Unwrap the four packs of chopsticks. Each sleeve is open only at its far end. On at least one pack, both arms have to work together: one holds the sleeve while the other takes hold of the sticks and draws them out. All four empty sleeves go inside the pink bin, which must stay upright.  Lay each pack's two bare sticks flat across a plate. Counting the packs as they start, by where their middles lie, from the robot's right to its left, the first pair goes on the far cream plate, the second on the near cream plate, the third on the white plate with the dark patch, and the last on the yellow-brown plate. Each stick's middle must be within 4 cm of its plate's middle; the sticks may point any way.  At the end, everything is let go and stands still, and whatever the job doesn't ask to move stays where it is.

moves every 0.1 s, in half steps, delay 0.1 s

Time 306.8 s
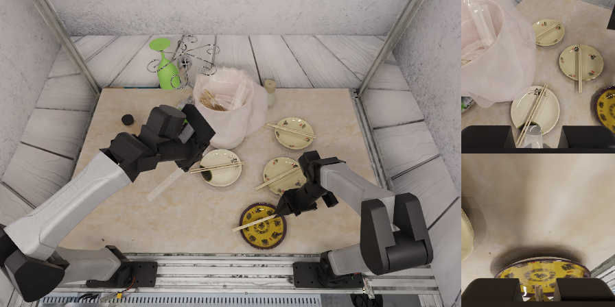C560 R534705316462591482533495406006 L477656346555567549559510420012

R507502505511498501500 L525292585548474436500
R506496508511498501500 L522280585555472431500
R506494508511498501500 L518270580559472427500
R507494505508498501500 L510262577564472426500
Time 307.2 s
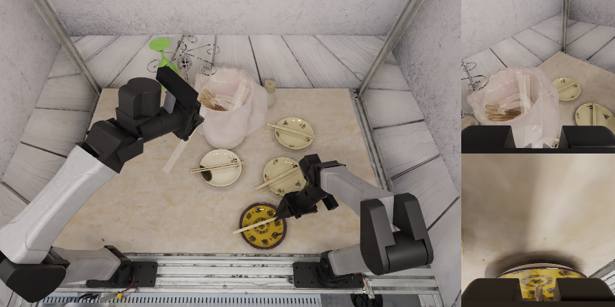C560 R535707315462591482533495406006 L480629359563536569571510430012

R507494505508498501500 L507266573562474427500
R508494504508498501500 L506276572560476431500
R505494503508498501500 L520322576549482443500
R504494502506498501500 L532372585538488454500
